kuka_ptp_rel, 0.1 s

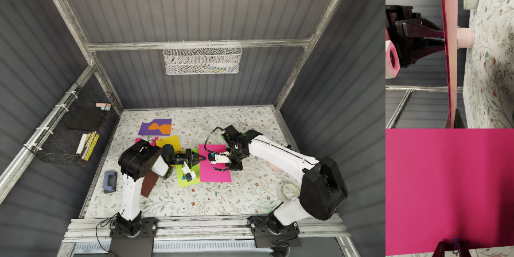R joints 31 90 66 -60 -7 -54, 239 -133 108, 1 16 -99, 100 -7 0, 16. L joints -27 125 39 84 62 89, 288 -13 100, 0 -100 -2, -4 2 -100, 1. Camera -79 23 821, 62 2 -79, -1 -100 -3

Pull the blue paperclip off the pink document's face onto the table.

R: PTP_REL {A1 -0.22, A2 0.88, A3 0.89, A4 -0.65, A5 -0.14, A6 -0.26}
R: GRIP(17.0)
L: PTP_REL {A1 0.06, A2 0.08, A3 0.08, A4 -0.06, A5 0.08, A6 0.00}
L: GRIP(0.0)
